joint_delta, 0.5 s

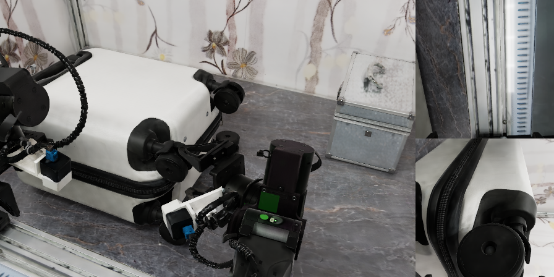R joints 4 20 9 -13 -66 -109, 140 -139 182, 29 94 -15, 9 13 99, 82. L joints -87 69 61 -71 2 3, 6 81 166, -1 -19 -98, -100 4 0, 70. Camera -301 -367 642, 72 32 -62, 41 -91 0

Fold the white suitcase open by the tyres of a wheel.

R611536489617619573501 L500500500500500500501
